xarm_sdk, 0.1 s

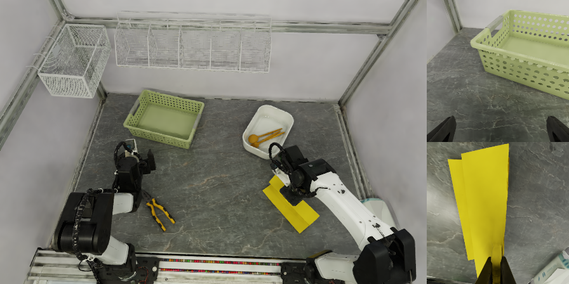R 240 -250 112, 15 -19 -97, 60 -76 24, 8. L 389 331 82, 91 18 -38, 19 -98 -2, 91. Camera -80 37 944, 53 0 -85, 3 -100 2
right.set_servo_cartesian([239.8, -250.4, 112.2, 165.9, -0.1, 38.3])
right.set_gripper_position(77)
left.set_servo_cartesian([388.9, 331.4, 81.7, -176.5, -67.7, 7.6])
left.set_gripper_position(850)

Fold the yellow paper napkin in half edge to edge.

right.set_servo_cartesian([248.8, -244.8, 108.9, 147.7, -3.4, 35.4])
right.set_gripper_position(0)
left.set_servo_cartesian([389.0, 331.5, 81.9, -176.4, -67.8, 7.6])
